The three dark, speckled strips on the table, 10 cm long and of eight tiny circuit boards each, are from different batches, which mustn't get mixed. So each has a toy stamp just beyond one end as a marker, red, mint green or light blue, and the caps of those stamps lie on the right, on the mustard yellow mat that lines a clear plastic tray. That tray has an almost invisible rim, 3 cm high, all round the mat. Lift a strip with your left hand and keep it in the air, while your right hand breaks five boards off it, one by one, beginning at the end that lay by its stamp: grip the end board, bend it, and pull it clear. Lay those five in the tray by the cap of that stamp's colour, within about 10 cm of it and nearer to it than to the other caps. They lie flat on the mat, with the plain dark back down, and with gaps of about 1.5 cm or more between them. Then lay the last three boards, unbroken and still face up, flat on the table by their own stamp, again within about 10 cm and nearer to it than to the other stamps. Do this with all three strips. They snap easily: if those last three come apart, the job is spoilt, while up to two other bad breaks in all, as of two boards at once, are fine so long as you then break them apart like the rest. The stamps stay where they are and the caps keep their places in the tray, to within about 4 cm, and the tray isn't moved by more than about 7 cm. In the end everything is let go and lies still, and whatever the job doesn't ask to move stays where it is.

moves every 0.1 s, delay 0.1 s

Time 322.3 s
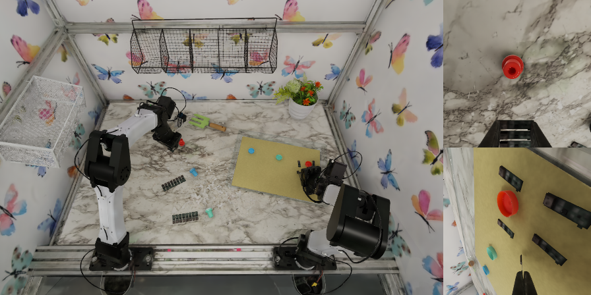C556 R577714366482568571514573433001 L447710394510598515584500446031

L495523495
L496515494
L496511492497499501490
L495511489495499501490
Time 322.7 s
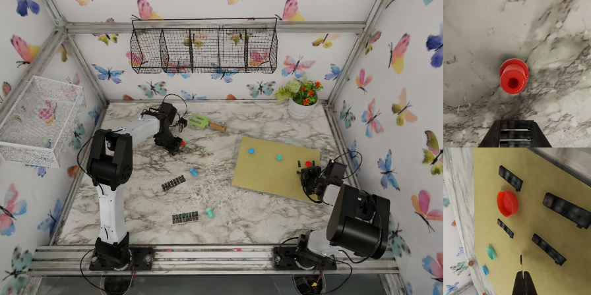C556 R577714366482568571514573433001 L447716395510598518584501446031

L495512487494499501490
L494512485493499501490
L495512485493499501490
L494511484493499501490
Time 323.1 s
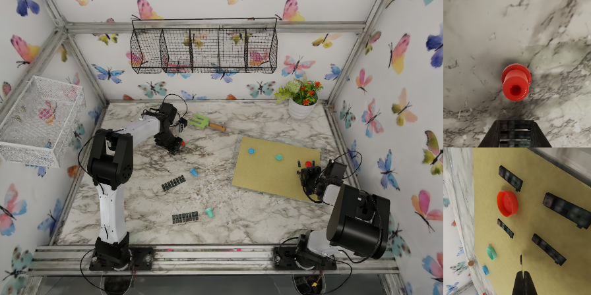C556 R577714366482568571514573433001 L447717396509598518584502446031

L495510485494499501490
L494510484494499501490
L494509484494499501490
L495508484493499501490
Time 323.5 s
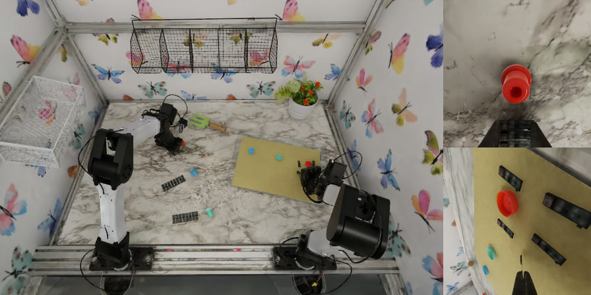C556 R577714366482568571514573433001 L447718396509598518584502446031

L495507485494499501490
L495506486494499501490
L496505488495499501490
L497502492496499500490
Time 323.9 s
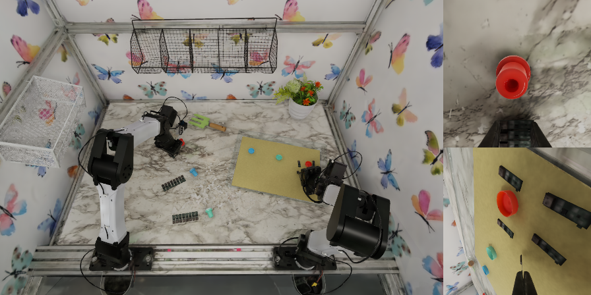C556 R577714366482568571514573433001 L446720394509598515584501446031

L498500496
L498499498
hold
hold
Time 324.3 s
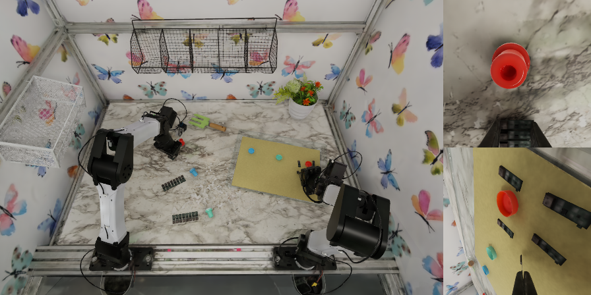C556 R577714366482568571514573433001 L445720392508599513584500446031

hold
L501499502
L501499502
L501499502
L501499502
L501499502
L501499501
L501499501
L501499502
L501499502
L501499502
L501499501
L501499502
R500499499500500500514 L501498501501500500515
R500499499500500500512 L501498501501500500515
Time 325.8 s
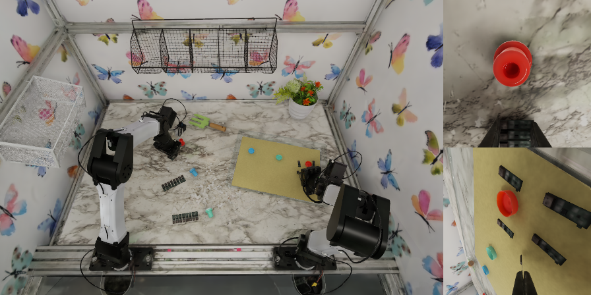C556 R577714366482568571514573433002 L445720392508599512585500447032

R502492491500500500511 L501486501501500500511
R504484483 L501474501
R501459486502497498508 L502450496501502500500
R494440493503493496507 L502430490501504500500
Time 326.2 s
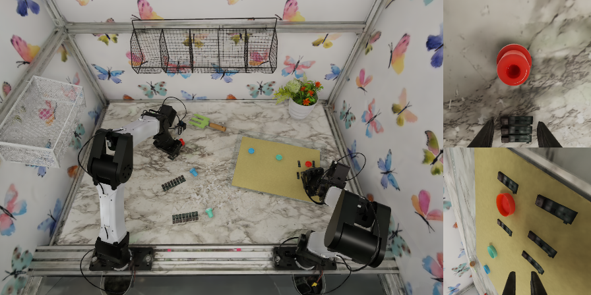C556 R579711363484568571513573433016 L445718393508599512585500447044

R481441505507482487505 L507436461500513500500
R474449513511473478500 L513450435500522500500
R465468513512466472500 L515475411498529501506
R466475513514465468500 L520494403497534501506
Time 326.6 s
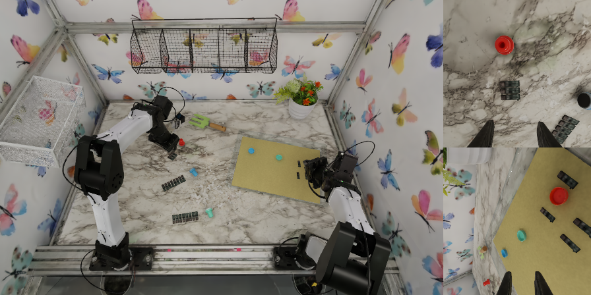C556 R575693365481563575533576444022 L446700384510598515579501439045

R470469518519464465500 L520503408498535500505
R472462523524464463500 L519503415501534499500
R473458526526463462500 L520500420503534498500
R472459527527463462500 L521500421504534498500
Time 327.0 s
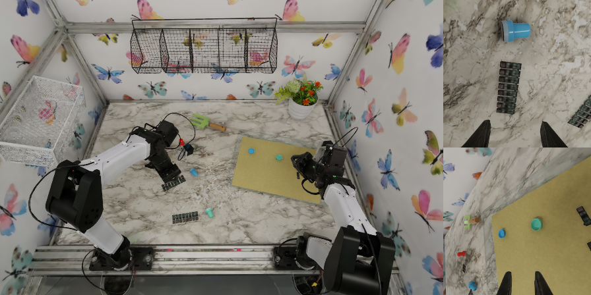C556 R564688368471561574570566473022 L451701352511599505555498416051

R473461526527464464500 L519504425503532498505
R473462525526465465500 L516509429502529498505
R475465522524469470500 L510520449501521499500
R476467519521472474500 L506529467501514499500
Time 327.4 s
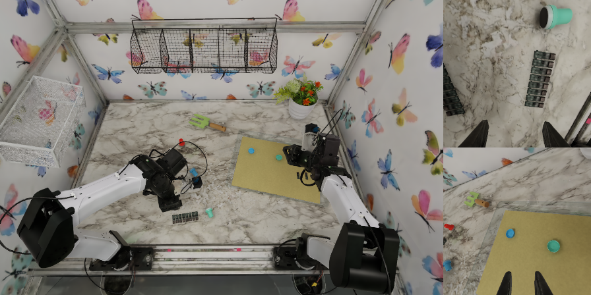C556 R556681375465557574591540513022 L456702328514599503524499403055

R481473514517477480500 L503529486501507499500
R484478510513481484500 L502524496502503498500
R488483506509487490500 L504513501502502497500
R490487504506491494500 L504508500502502498500
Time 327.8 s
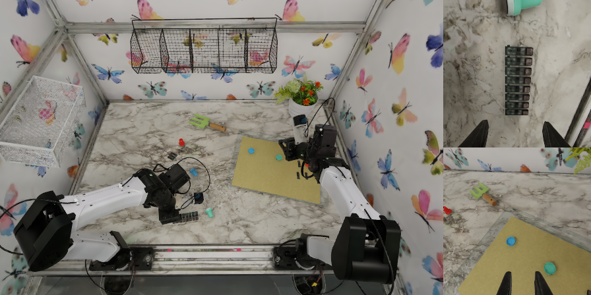C556 R552676379460555574592519535022 L456709322514599502518499402055

R491488503505494497500 L502505499
R492488503504495499500 L500505497
R493488504504496500500 L499505496
R493488504504497500500 L498506495
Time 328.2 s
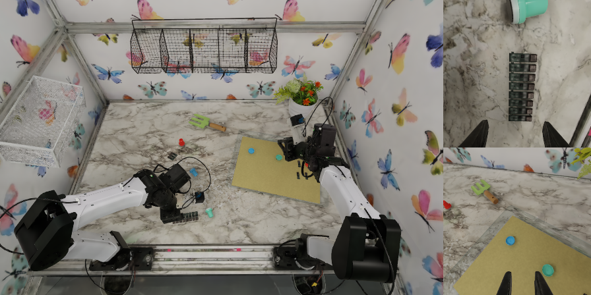C556 R552676378460555573591515539022 L458710323516599503517500402055

R494489503503497500500 L498505495
R496492502502498500500 L499503497
R499495502
hold
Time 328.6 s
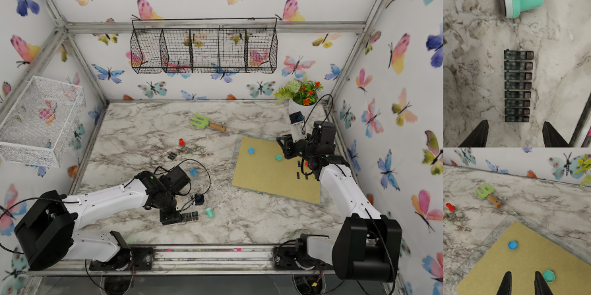C556 R550673379458553574590513542022 L457711322515599502517500401055

hold
hold
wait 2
L500508499501500499500
L501517500502500498500
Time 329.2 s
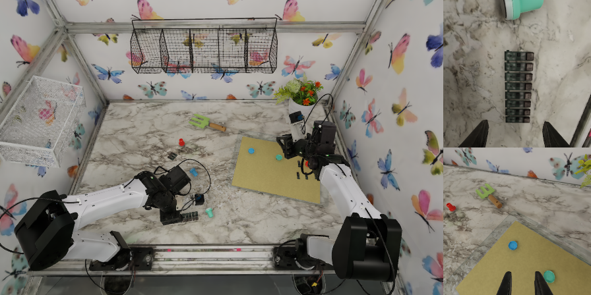C556 R550673379458553574590513542022 L457711322516599503516500401055

L501519500
L503515503502499498500
L506509505502499497500
L506506505502499498500
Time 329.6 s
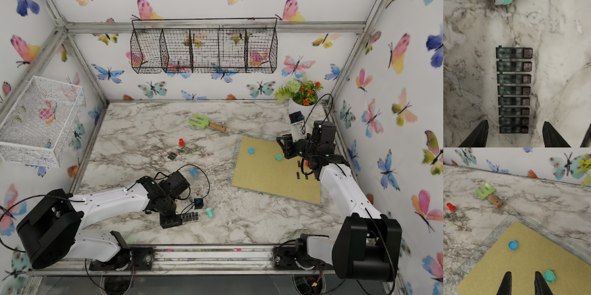C556 R550673379458553574590514542022 L456717321516599503516500401055

L504505504
L502504502
L501503502
L500502501
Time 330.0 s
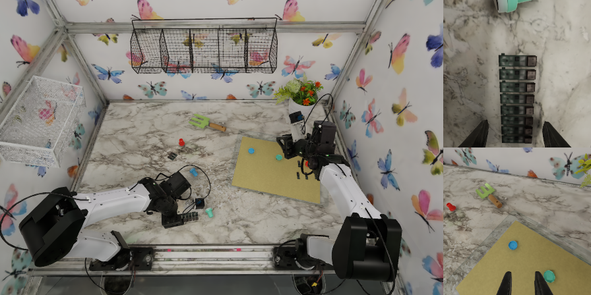C556 R550673379458553574590514542022 L457718322517598504515501401055

hold
hold
hold
hold
L498503499
